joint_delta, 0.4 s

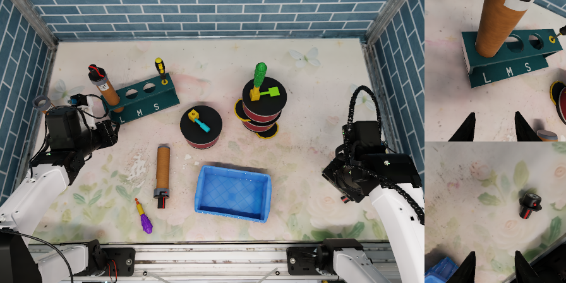R joints 1 62 51 -69 8 46, 191 -326 126, 18 -13 -98, -72 -70 -3, 43. L joints 3 78 39 -7 12 -15, 357 287 94, 68 -18 -71, 9 -94 33, 46. Camera 10 -12 845, 37 1 -93, 0 -100 -1

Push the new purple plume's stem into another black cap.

R511400350573628607501 L437478574336418427493
